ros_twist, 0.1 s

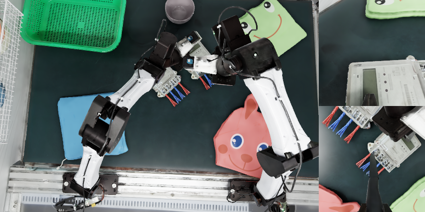R 393 -101 217, 16 12 -98, 99 -5 16, 18. L 511 -40 64, 48 -67 -57, -82 -58 -1, 0. Camera 175 59 940, 13 1 -99, 4 -100 0

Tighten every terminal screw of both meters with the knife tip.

right_twist: {linear: {x: -0.003, y: -0.004, z: 0.004}, angular: {x: 0.00, y: 0.00, z: 0.00}}
right_gripper: {position: 0.000}
left_twist: {linear: {x: 0.000, y: 0.000, z: 0.000}, angular: {x: 0.00, y: 0.00, z: 0.00}}
left_gripper: {position: 0.000}
